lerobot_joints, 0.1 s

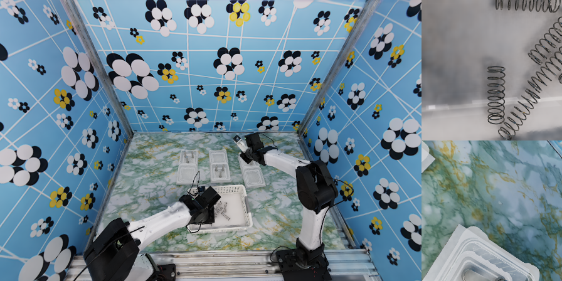R joints 18 114 80 -16 11 -27, 503 -182 100, 66 0 -75, 48 -77 42, 15. L joints -53 84 50 -39 -2 -48, 186 73 70, 19 -19 -96, -9 -98 18, 30. Camera -74 84 878, 66 -7 -75, -10 -99 1
{"right_j1.pos": 17.9, "right_j2.pos": 113.7, "right_j3.pos": 79.8, "right_j4.pos": -16.0, "right_j5.pos": 11.5, "right_j6.pos": -26.6, "right_grip.pos": 17, "left_j1.pos": -52.8, "left_j2.pos": 84.4, "left_j3.pos": 50.3, "left_j4.pos": -39.4, "left_j5.pos": -2.4, "left_j6.pos": -48.3, "left_grip.pos": 32}

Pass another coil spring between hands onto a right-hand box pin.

{"right_j1.pos": 17.3, "right_j2.pos": 113.9, "right_j3.pos": 80.1, "right_j4.pos": -16.4, "right_j5.pos": 10.3, "right_j6.pos": -10.7, "right_grip.pos": 0, "left_j1.pos": -52.8, "left_j2.pos": 84.4, "left_j3.pos": 50.3, "left_j4.pos": -39.4, "left_j5.pos": -2.4, "left_j6.pos": -48.3, "left_grip.pos": 32}
